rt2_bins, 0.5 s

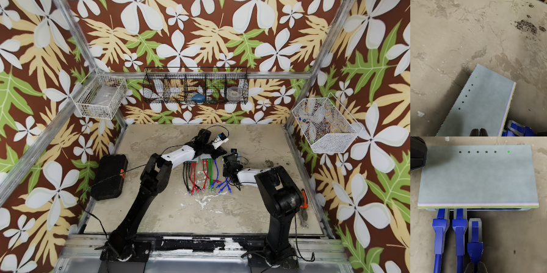R 411 -164 22, 64 -3 -77, -5 -100 -1, 6. L 492 -127 61, 20 -83 -52, -91 -35 21, 0. Camera -97 -48 886, 65 4 -76, 4 -100 -2

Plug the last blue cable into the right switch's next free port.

0 128 128 128 128 128 128 255 128 128 128 128 128 128 255
